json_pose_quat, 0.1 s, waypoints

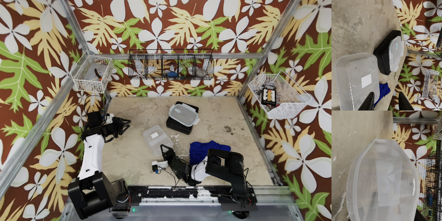R 230 89 80, 83 53 -19, 14 13 98, 57. L 322 287 219, 62 -59 -51, 37 -36 86, 28. Camera -104 63 864, 63 1 -78, 0 -100 -1
{"right": {"position": [0.230, 0.089, 0.080], "rotation": [0.316, 0.356, 0.683, 0.555], "gripper": 0.057}, "left": {"position": [0.322, 0.287, 0.219], "rotation": [0.453, 0.800, 0.342, 0.195], "gripper": 0.028}}

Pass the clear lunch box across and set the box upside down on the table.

{"right": {"position": [0.231, 0.090, 0.082], "rotation": [0.315, 0.362, 0.674, 0.561], "gripper": 0.017}, "left": {"position": [0.321, 0.289, 0.211], "rotation": [0.443, 0.804, 0.351, 0.186]}}
